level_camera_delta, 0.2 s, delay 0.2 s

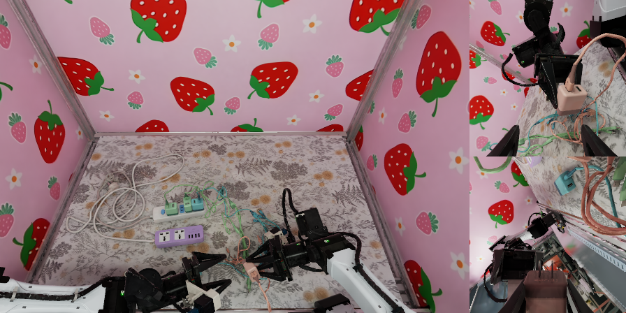R 51 729 244, -94 32 -14, 34 81 -47, 39. L -29 683 216, 92 12 38, 17 75 -64, 65. Camera 887, 0 76 65, 100 0 0

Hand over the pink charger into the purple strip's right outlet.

R495479515480524509461 L499503499500501501501
